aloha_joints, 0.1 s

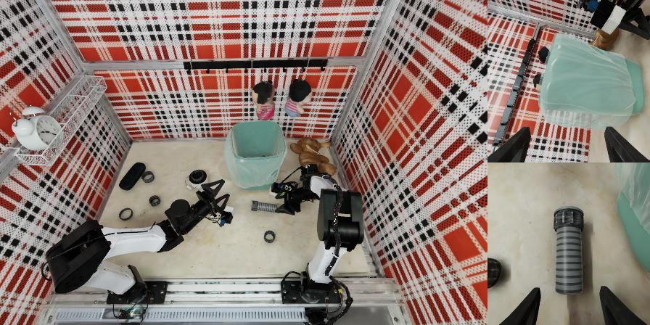R joints -5 102 61 -48 -43 -88, 317 -220 59, 8 67 -74, 99 -12 0, 62. L joints -48 83 29 54 -5 77, 295 -2 210, 73 -68 -1, -17 -16 -97, 72. Camera -129 -86 890, 63 1 -78, 0 -100 -2
[-0.845, 1.457, 0.500, 0.947, -0.095, 1.347, 0.75, -0.088, 1.785, 1.070, -0.830, -0.750, -1.536, 0.65]

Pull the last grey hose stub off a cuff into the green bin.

[-0.845, 1.455, 0.502, 0.973, -0.095, 1.342, 0.75, -0.090, 1.781, 1.067, -0.823, -0.763, -1.535, 0.64]
